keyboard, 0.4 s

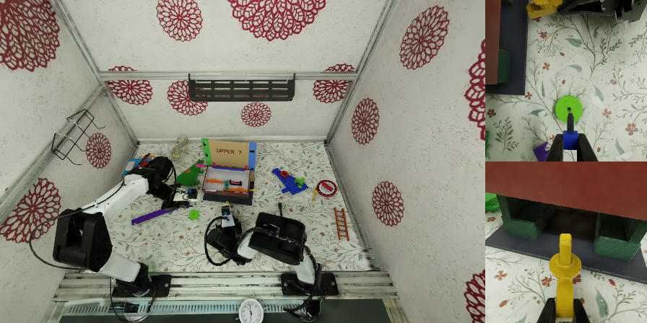R -64 837 395, -8 31 95, 99 -6 10, 12. L -236 757 400, 47 88 3, -9 8 -99, 11. Camera 879, 0 77 64, 100 0 0

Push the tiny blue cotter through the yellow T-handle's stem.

R> d1 f8 w15 x12 L> d33 r31 w15 i2 q3 l1 x11
